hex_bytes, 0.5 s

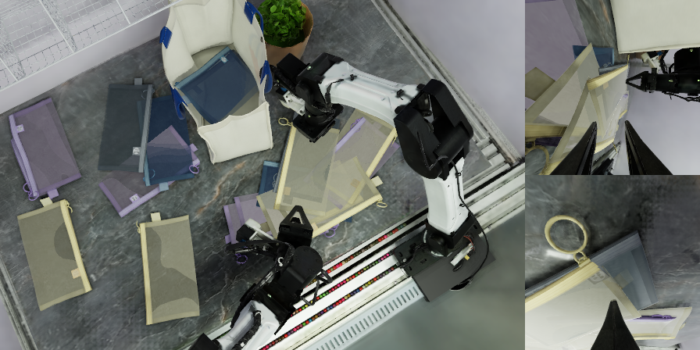R 129 986 366, 10 99 -8, 69 -1 73, 0. L 72 940 154, 17 50 85, 11 -87 49, 37. Camera 1010, 0 97 26, 100 0 0

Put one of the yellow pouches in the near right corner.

800800800800800800FFF8206578A286A8168159C7
